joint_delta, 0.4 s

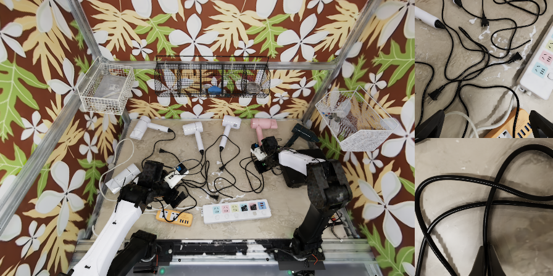R joints 11 106 64 -30 -4 -12, 378 -209 14, 27 15 -95, 42 -91 -2, 6. L joints -17 51 43 -48 21 26, 210 181 155, 39 -48 -78, -77 -64 1, 95. Camera -108 68 887, 62 -1 -78, -1 -100 0

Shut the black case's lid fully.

R496499496513512513495 L500500500500500500501
